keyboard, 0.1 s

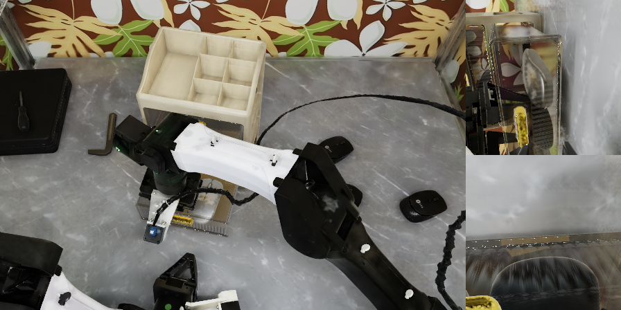R -124 736 405, -10 99 14, -97 -13 22, 62. L -80 723 264, 23 25 94, -7 97 -24, 21. Camera 779, 0 82 57, 100 0 0

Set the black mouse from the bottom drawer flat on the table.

R> a1 w2 i1 l1 x1 L> x1
